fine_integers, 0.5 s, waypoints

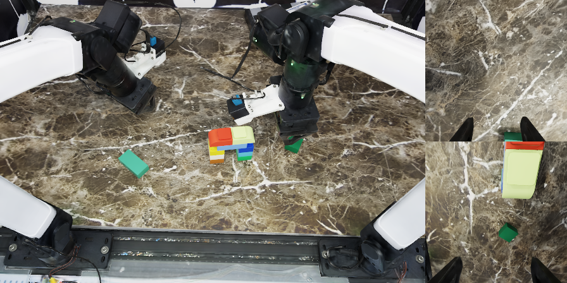R 218 -131 143, -1 0 -100, 99 16 -1, 70. L 298 168 109, 28 -18 -94, -57 -82 -1, 49. Camera -152 -1 689, 52 2 -86, 3 -100 0
21834,-13082,14306,-20341,-23825,127,6964,29765,16818,10890,28743,-9033,4946,4909

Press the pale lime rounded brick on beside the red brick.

21781,-13405,14550,-20350,-23927,190,6960,29781,16807,10915,28738,-9034,4958,5024
